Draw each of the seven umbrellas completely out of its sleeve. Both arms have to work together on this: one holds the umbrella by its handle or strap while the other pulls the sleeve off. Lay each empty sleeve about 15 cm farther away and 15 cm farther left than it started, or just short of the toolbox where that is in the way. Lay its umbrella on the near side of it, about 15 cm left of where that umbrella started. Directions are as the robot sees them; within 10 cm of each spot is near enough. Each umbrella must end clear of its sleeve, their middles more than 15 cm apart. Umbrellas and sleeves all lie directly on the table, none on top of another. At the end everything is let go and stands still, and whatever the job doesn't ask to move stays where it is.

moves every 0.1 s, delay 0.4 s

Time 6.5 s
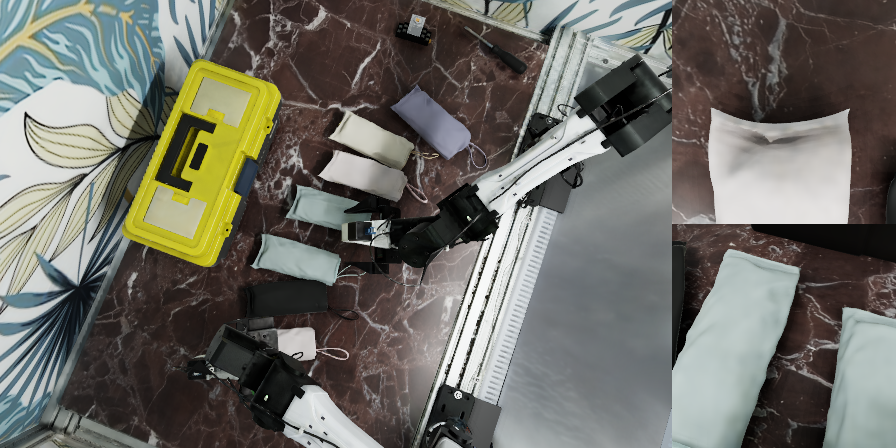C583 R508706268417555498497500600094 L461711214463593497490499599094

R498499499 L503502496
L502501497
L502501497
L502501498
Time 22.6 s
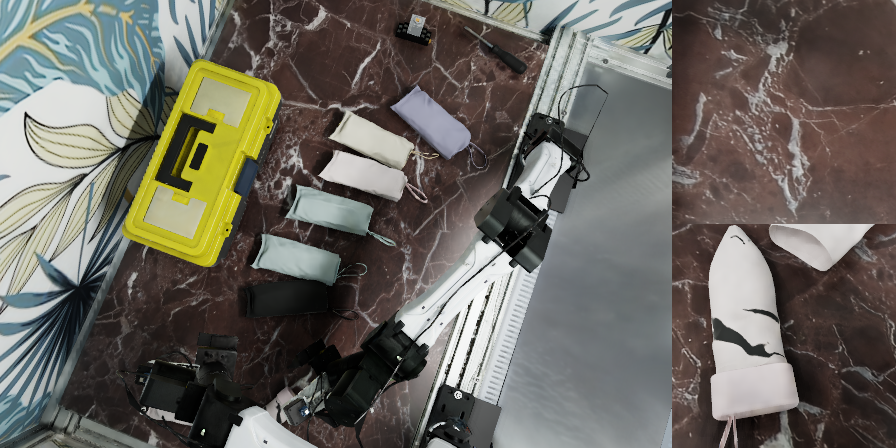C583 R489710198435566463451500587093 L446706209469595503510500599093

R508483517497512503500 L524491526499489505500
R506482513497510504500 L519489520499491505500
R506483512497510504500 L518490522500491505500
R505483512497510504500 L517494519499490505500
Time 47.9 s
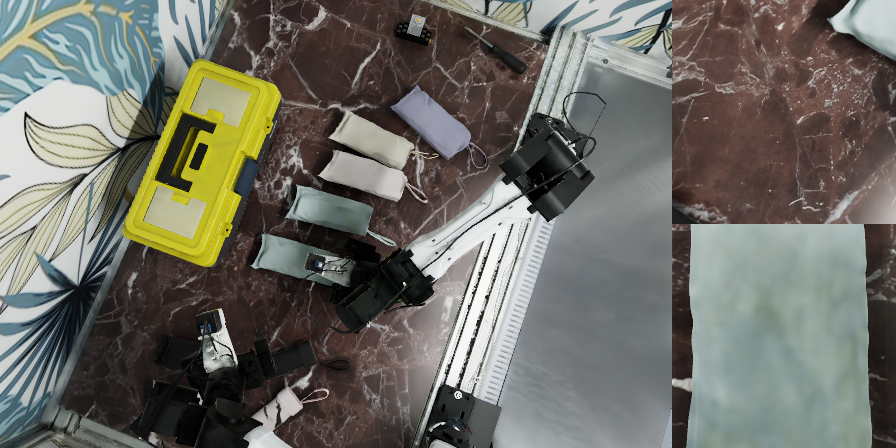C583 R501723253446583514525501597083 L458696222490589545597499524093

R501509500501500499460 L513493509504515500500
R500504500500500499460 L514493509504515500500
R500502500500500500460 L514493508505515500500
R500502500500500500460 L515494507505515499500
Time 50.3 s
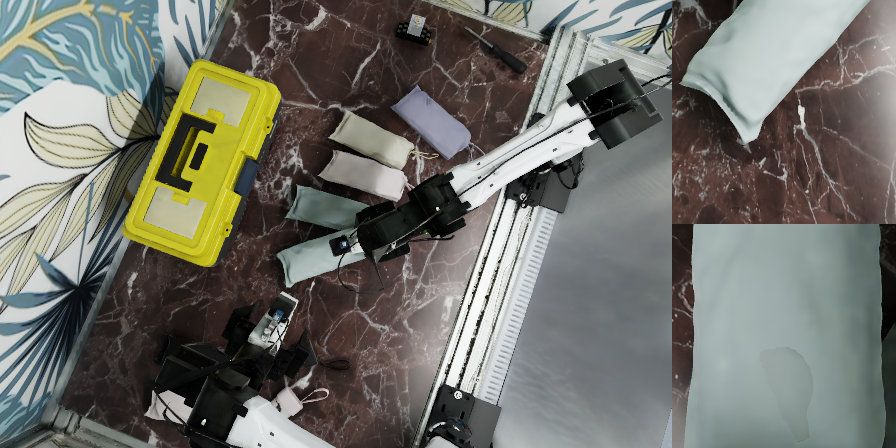C583 R516715268458589481460500592052 L479695232526584549588501452093

R507472494494479508490 L520490501504505499500
R507474493494482507490 L518488501504504500500
R506474494494484507490 L518487501505503500500
R504474494494486507490 L515487502505503500500
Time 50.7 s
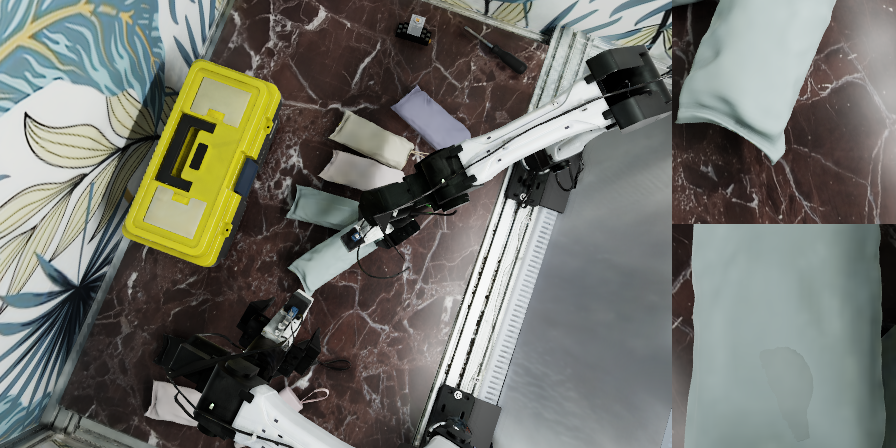C583 R519713272463588469439502579052 L485700233533583545583497445093

R504474495494487507490 L514488502505503500500
R504474495494487507490 L514489502504503501500
R505474495494488507490 L515489502504502500500
R503474493494491507490 L512487502504502501500
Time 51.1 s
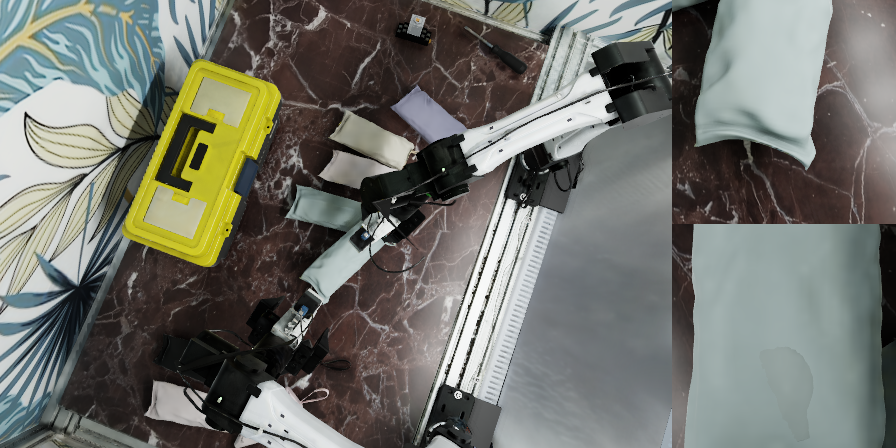C583 R522713273468588464429503570052 L489700233535582544582496443093

R501475491494493507490 L508486501504501501500
R499475491494495506490 L507487500504500501500
R499475491494496506490 L507488500504500500500
R498475491494497506490 L507487500504500500500
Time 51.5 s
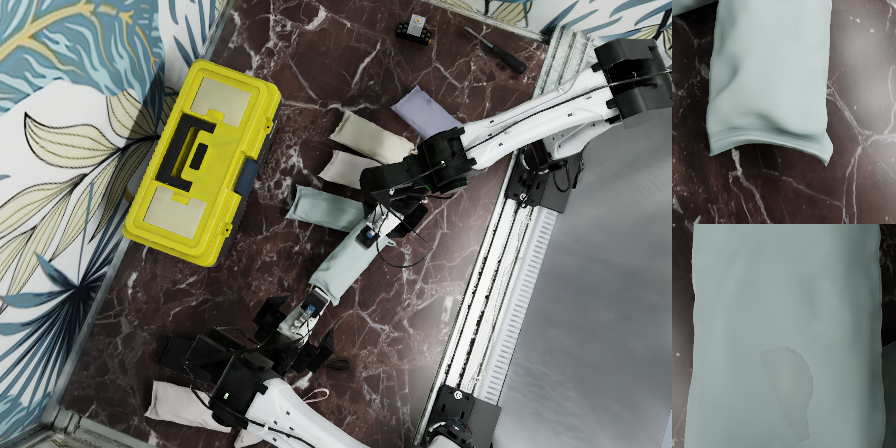C583 R524713274471587461423503564052 L491701234536582544581496441093

R498475492494498506490 L505488500504500500500
R497477492494498506490 L504493500
R497483494496499504490 L504498499
R497492496498499502490 L503501499
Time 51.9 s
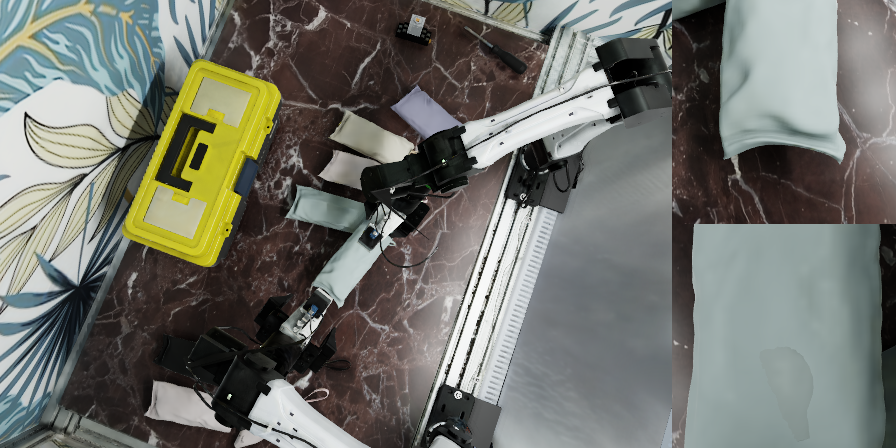C583 R524712274472587460421503562052 L491699234535582545581498441093

R497497498 L502501498
R497498499
R497498499
R497498499
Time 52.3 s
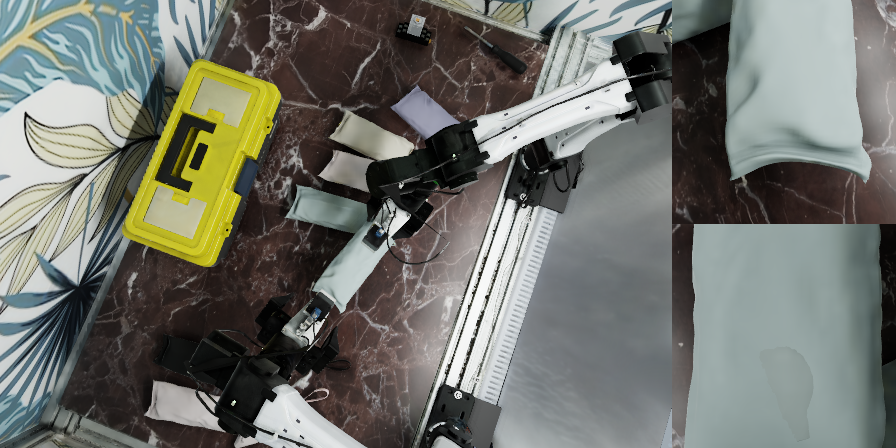C583 R524707272469584455420503560052 L492697234535581548580500441093

R497499500
hold
hold
hold
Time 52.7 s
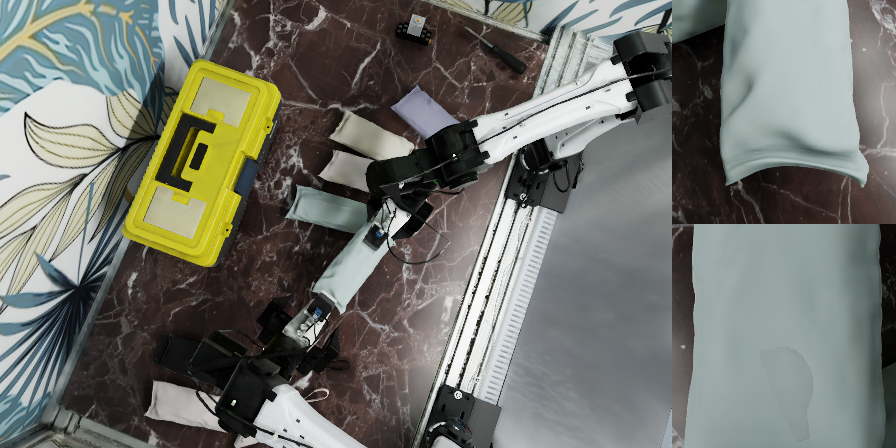C583 R524707272468583455420502560052 L493697234536581547580499440093

hold
hold
hold
hold
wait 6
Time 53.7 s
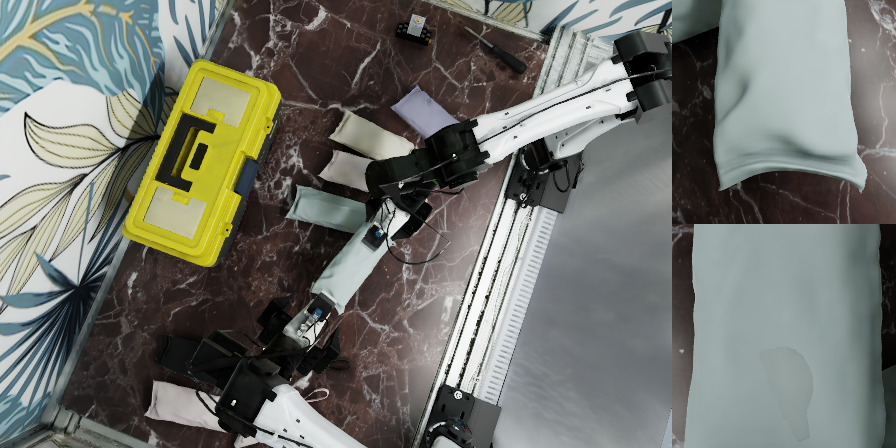C583 R523706272468583455420502560052 L493697234536580547580499440093

L503501509
L505502519
L510506526
L514509532
L512517526
L507521520501497501500
L500523513502496502500
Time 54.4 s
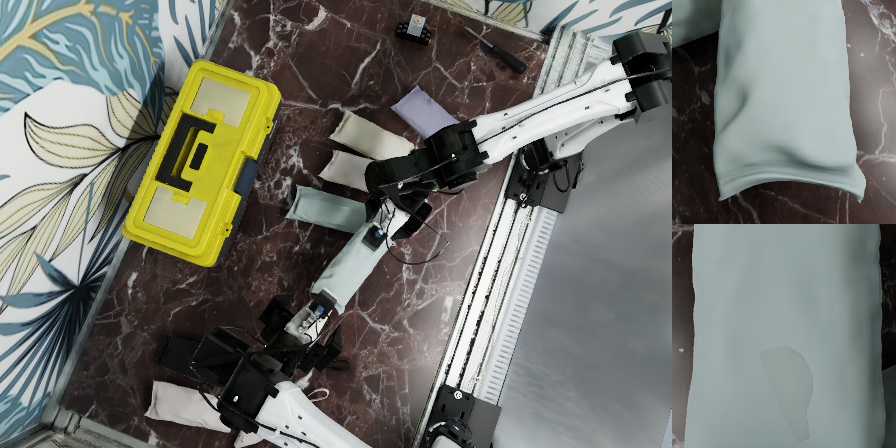C583 R523707272468583455420502560052 L495697237537581546579499439093

L497523510503497503500
L495519507503497504500
L495515506503498504500
L494507506503498504460
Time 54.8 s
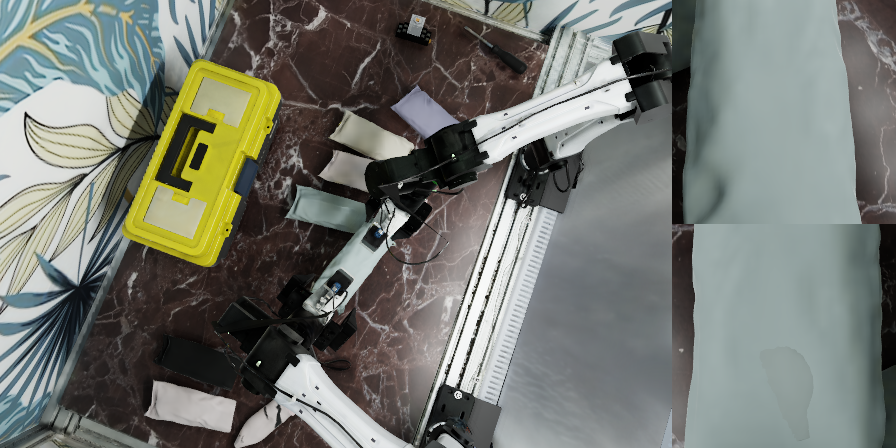C583 R523707272468583455420502560052 L501704243540581544579495439093

L494501505503499504460
L494497505503499503460
L495495504503499503460
L495494503502499503460
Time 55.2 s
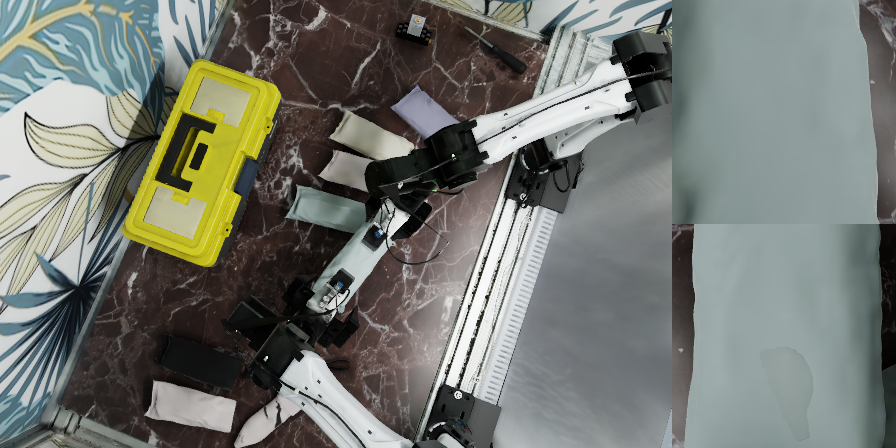C583 R523707272468584455420502560052 L502710243538581545580495440075

L495493503502499503460
R502499502 L490492497502499503490
R505499505 L485492491502499503490
R509499511 L478492480502500503490
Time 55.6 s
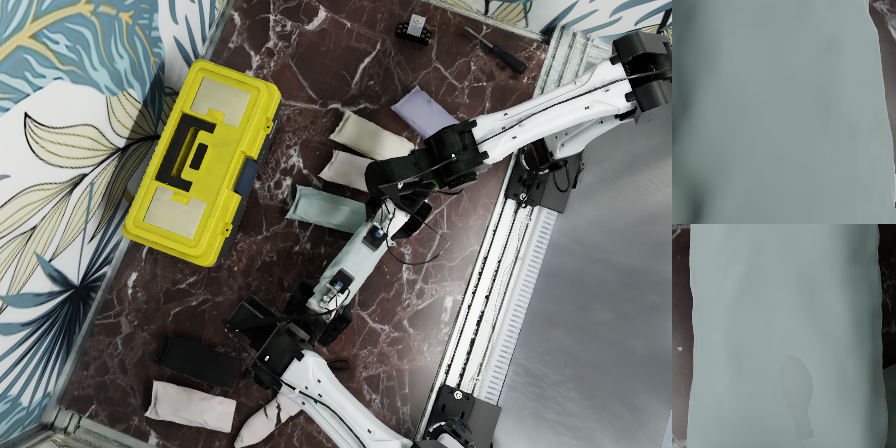C583 R523707272468584455420502560052 L501711243538581545580496440064

R514499517 L470492470502499502490
R516500518 L472494472
R520502518 L475498472
R521504516500500497490 L479502474
R522505515500500496490 L479503474
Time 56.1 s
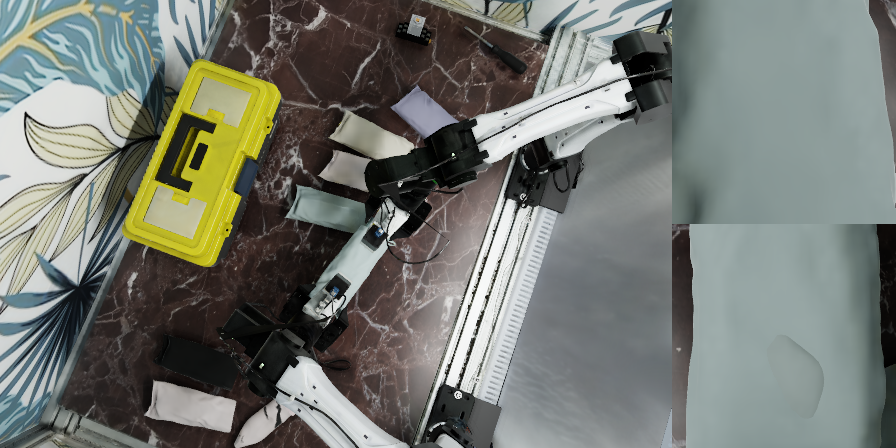C583 R523706274467583454420501559052 L497709238536581547580498441064

R521504513500499497490 L482502477
R518503508500498497490 L488502483498502501490
R518502506499498497490 L491502486498502500490
R517502505499498497490 L491503487498502500490
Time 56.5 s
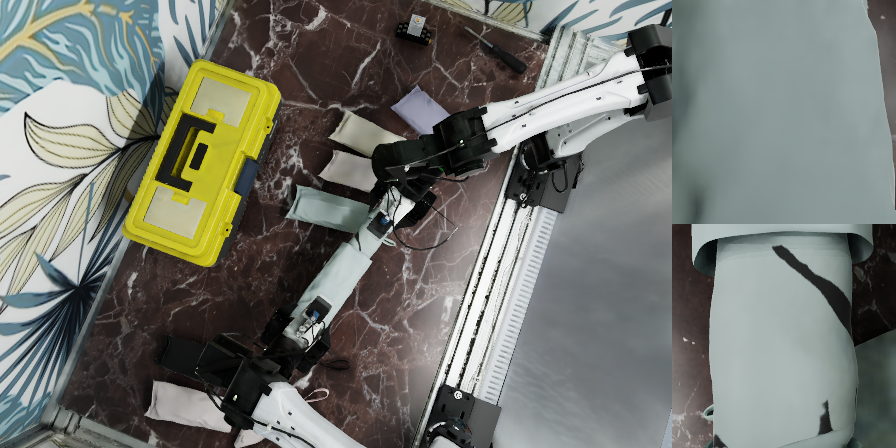C583 R526706279465583456421500561052 L490708230535580549581500442064

R517502504499498497490 L489503487
R517501503498498497490 L490504487
R516502502498498497490 L491504488
R516502502498498497490 L491504488
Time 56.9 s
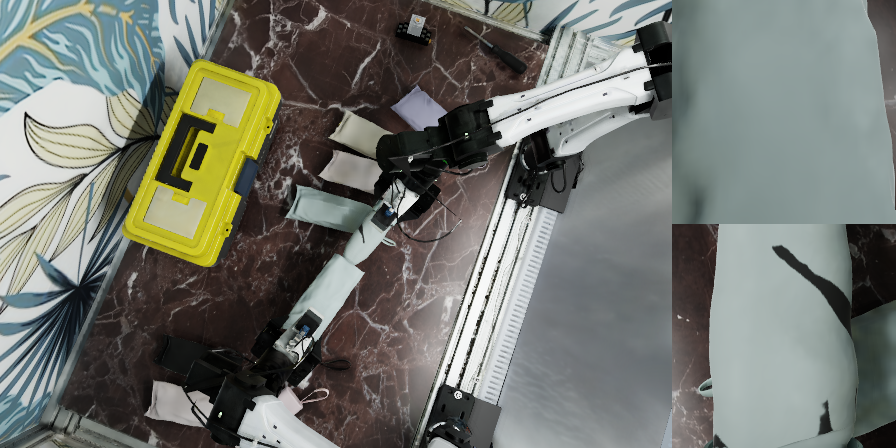C583 R527706281465583457421499562052 L487708227536580549581500441064

R516502502498498497490 L490504489
R516502501498498497490 L492504490
R515501500498498497490 L494503493
R514501499498497497490 L496503494
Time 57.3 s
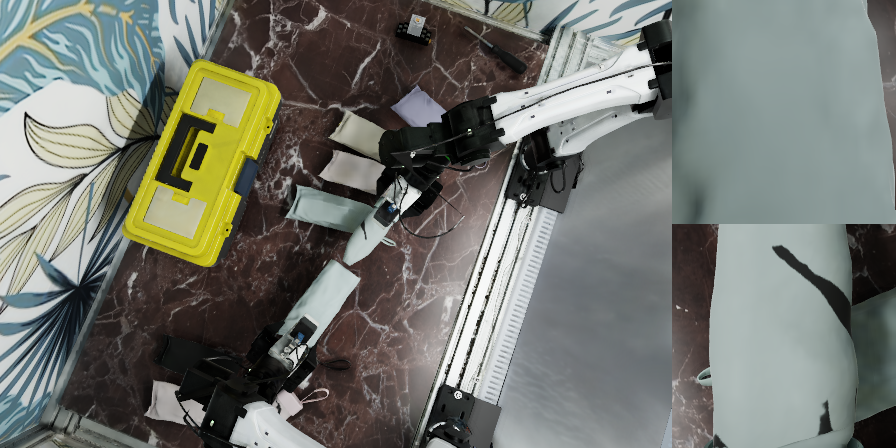C583 R528706283465583457421499562052 L485708224536579549580500441064

R514502499498498497490 L496503495
R513502499498498497490 L496503495
R513501498498498497490 L495504495
R511501499498498497490 L496503496
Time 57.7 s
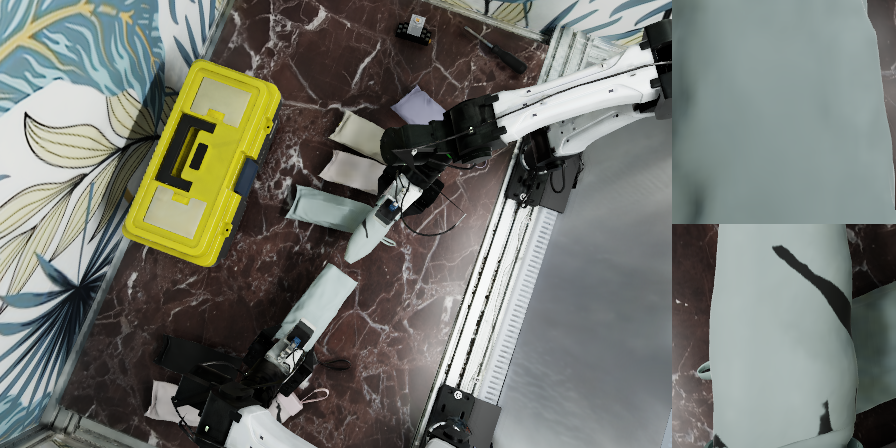C583 R528706283465583457421499562052 L484708223536579549580500440064

R508501499 L498503497
R505501499
R503502499
hold
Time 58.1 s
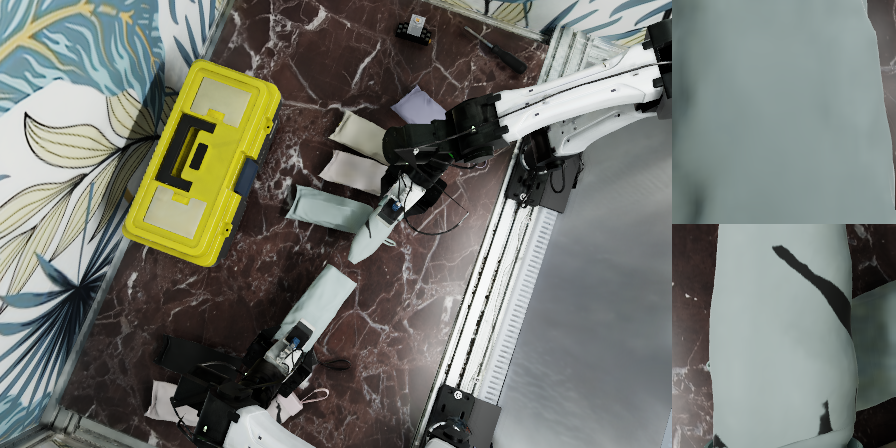C583 R531706283467583455421501561052 L483708222536580548580499440064

R499500500
hold
hold
R497500494501505501490 L495494497500497500490
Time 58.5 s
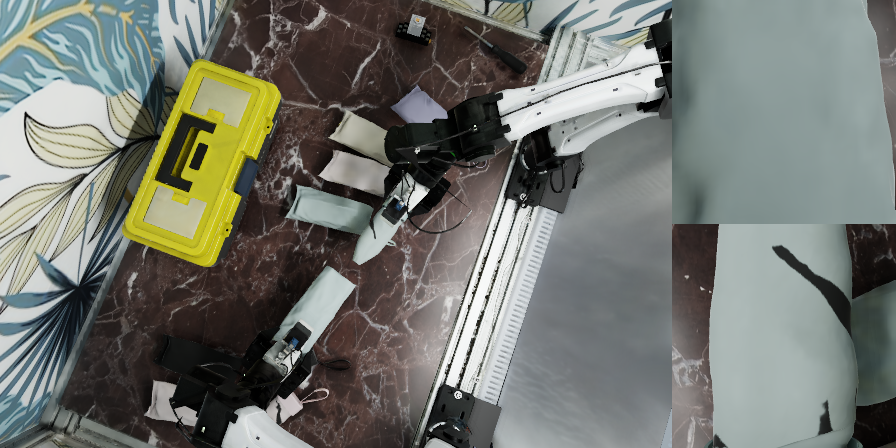C583 R532706283469583454420503560052 L483709222536581547580499440064

R495500489501510501490 L491488494500493500490
R490501481501517501490 L485481489500488500490
R484502476501523502490 L482476487500484500490
R476504472501528503490 L481473487500481500490
R470507470501532503490 L481469488501480500490
R472507481501528502490 L488473494502484500490
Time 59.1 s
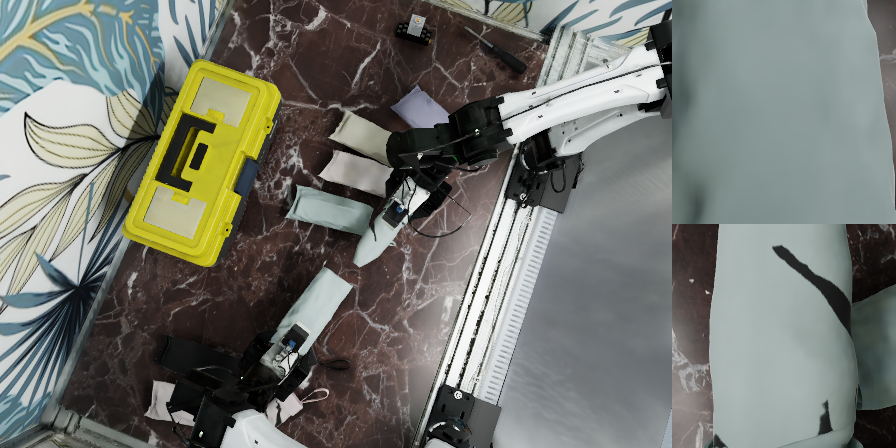C583 R533707280468584456422504563052 L481707220534581548583499444064

R466504481501528503490 L490474497503485501490
R459496476501527507490 L492476500503485502490
R455492469500526509490 L490477501504484502490
R457494464500525509490 L488479502504483503490
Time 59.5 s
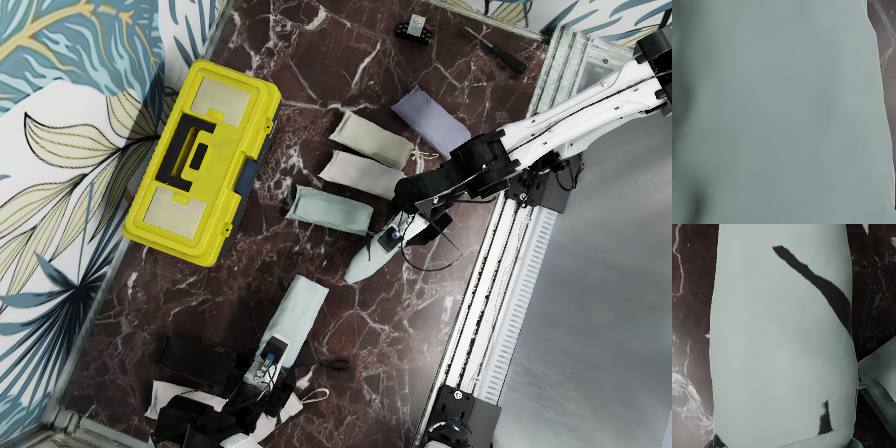C583 R532711268464586463435505576052 L474703214526582551591496459064

R457495466500526507490 L488484502504482503490
R456496467501527507490 L488487503504482503490
R464496477501522507490 L490488504504486504490
R468499480502522506490 L488489504505486505490
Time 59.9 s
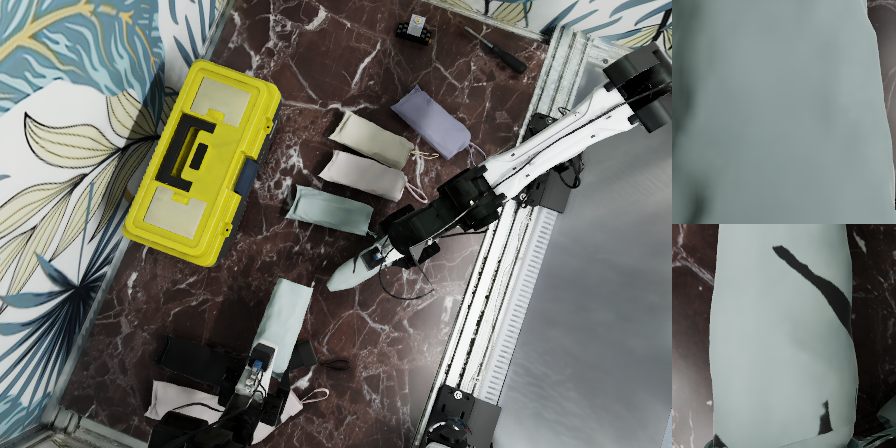C583 R526712259458586471450504586052 L472700212520582554596495472064

R469501480503523505490 L487491504505485505490
R464503472504524505490 L486492504505483505490
R471502479504520505490 L487490505505486505490
R473505483504522505490 L485491505505485506490
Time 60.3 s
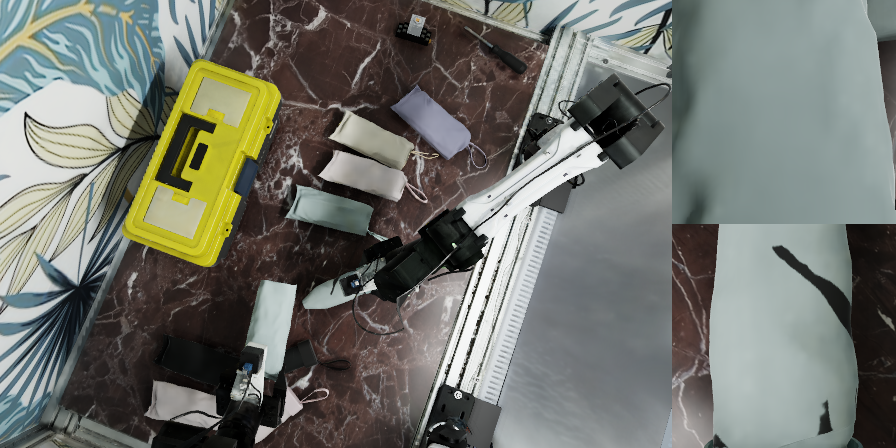C583 R517712248453585478465505593052 L470700211513583555599494486064

R471507485505524504490 L483493505504483506490
R468508483505525504490 L484495504504482506490
R469513480506526504490 L480498505504479507490
R473517483507527504490 L477500505503477508490
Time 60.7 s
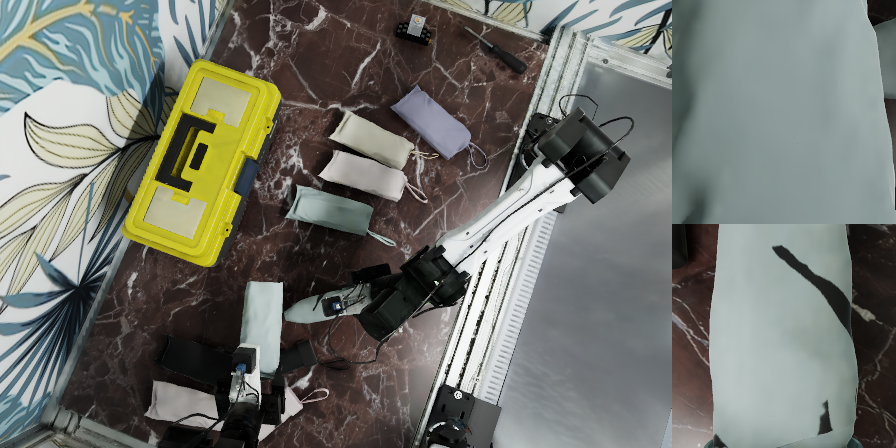C583 R510714237450585484479506598052 L468701211506583556600494499064

R479515492507523504490 L478497505502481508490
R484521499508522504490 L473497508502479509490
R486526504509521503490 L470498511502476509490
R486523505509517505490 L467500518502473509490
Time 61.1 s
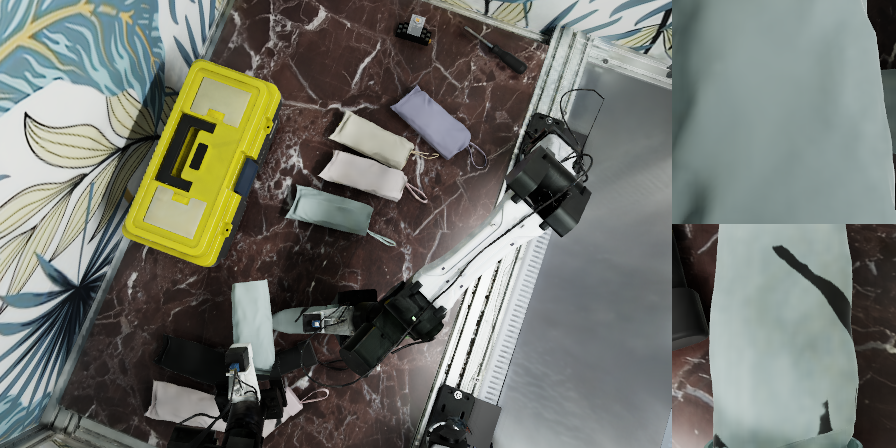C583 R500716226449586493498507600052 L467705211496582557598492517064

R492521508509512505490 L463498524502472509490
R499513513509508504519 L456495529502470511490
R497504511508506506519 L453496530502469510490
R496504510508506506518 L454501530502467509490
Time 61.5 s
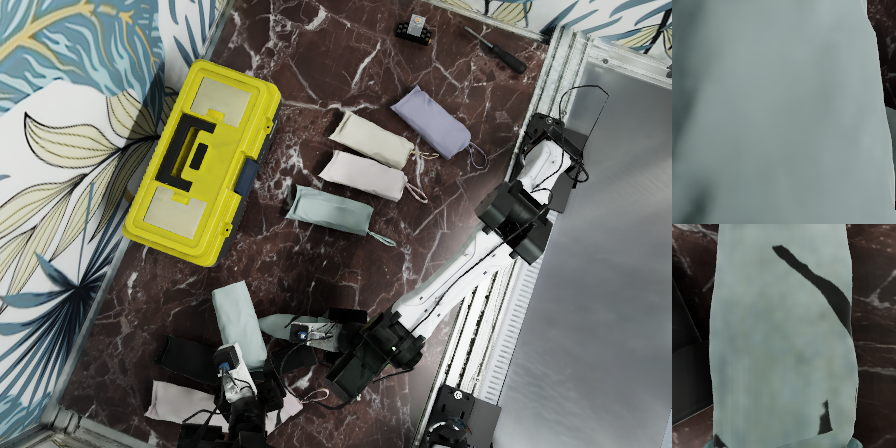C583 R495723221449586501514507599052 L462710212486583553592492538064

R497505510508505505500 L455507529502467507490
R498493509507504504500 L456506525503467508490
R498481508507504504500 L455501523503467510490
R508472510507503505500 L462498516504471511490
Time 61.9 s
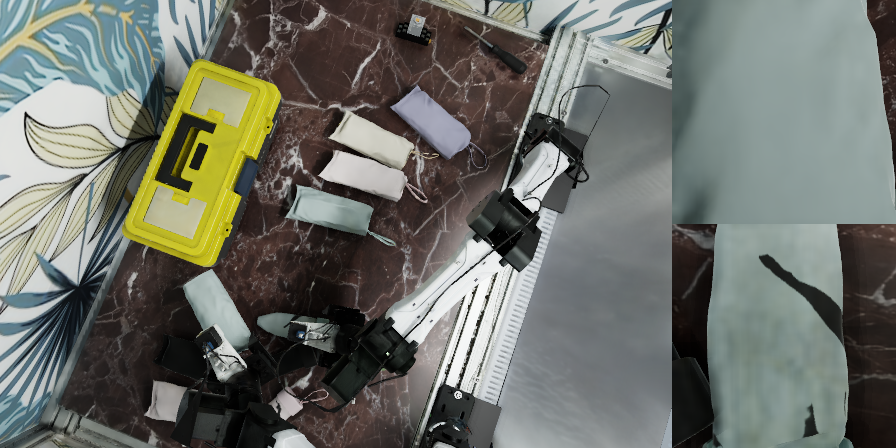C583 R496725222449586504517505598070 L454712220470584545580496560064

R519468514508503506500 L469497512504474511490
R530467519509503506500 L475497509504478511490
R521468515506503506500 L480495507504484511490
R517467521504502508505 L490501504503486509490
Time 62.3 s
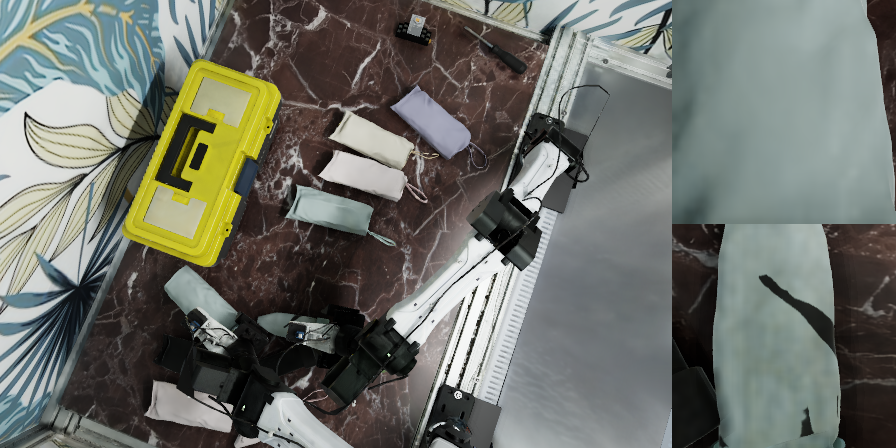C583 R495720221447585505518506598070 L448720226460586532561498579064

R517473530505501508505 L499506501503486508490
R523476538506500507500 L506510499503486508490
R514476526504500508500 L502503501503489508490
R512474524503498510500 L496495503504492509490
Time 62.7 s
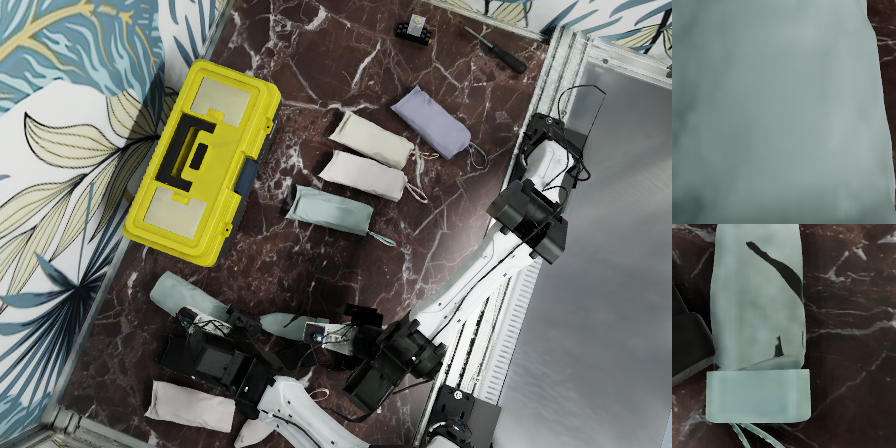C583 R503712223446584506517504598072 L444721227453584526548500588064

R515478526503497510500 L495495501503494507490
R522481535505495509500 L496496501502495506490
R514481526504496508500 L496496501501496506490
R512479525503496509500 L496495500501496505521
